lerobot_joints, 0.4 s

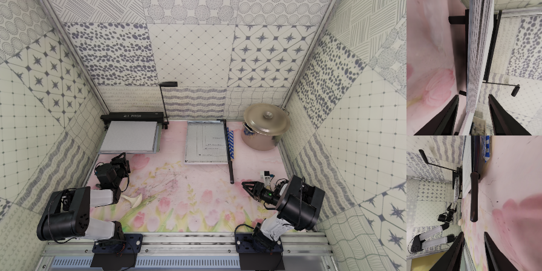R joints -36 92 26 -31 -74 -17, 235 -273 63, 55 79 -27, -1 -32 -95, 36. L joints 10 83 16 52 6 -88, 366 349 105, 96 5 -28, 28 4 96, 53. Camera -121 -52 888, 64 -1 -77, 0 -100 1
{"right_j1.pos": -36.3, "right_j2.pos": 91.9, "right_j3.pos": 26.4, "right_j4.pos": -31.1, "right_j5.pos": -74.4, "right_j6.pos": -17.2, "right_grip.pos": 39, "left_j1.pos": 9.7, "left_j2.pos": 83.1, "left_j3.pos": 15.5, "left_j4.pos": 51.6, "left_j5.pos": 5.8, "left_j6.pos": -88.1, "left_grip.pos": 57}

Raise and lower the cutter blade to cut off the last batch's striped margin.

{"right_j1.pos": -36.3, "right_j2.pos": 91.9, "right_j3.pos": 26.4, "right_j4.pos": -31.1, "right_j5.pos": -74.4, "right_j6.pos": -17.2, "right_grip.pos": 40, "left_j1.pos": 10.7, "left_j2.pos": 62.8, "left_j3.pos": 18.9, "left_j4.pos": 32.2, "left_j5.pos": 5.6, "left_j6.pos": -86.2, "left_grip.pos": 60}
